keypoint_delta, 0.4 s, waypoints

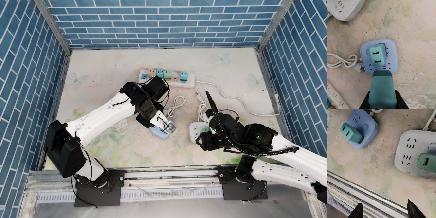R 171 756 254, -43 86 26, 89 35 30, 54. L -23 748 334, 24 97 7, -61 21 -76, 26. Camera 901, 1 89 46, 100 -1 0

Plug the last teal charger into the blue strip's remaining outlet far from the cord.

R509510499559527543563505486 L511518529473498505438515469
